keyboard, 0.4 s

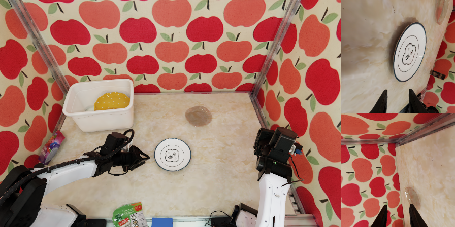R 354 638 431, 21 46 86, -11 89 -45, 32. L -122 781 395, 68 67 31, 61 -75 27, 32. Camera 858, -1 76 64, 100 1 0

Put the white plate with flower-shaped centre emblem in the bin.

L> d4 f10 w2
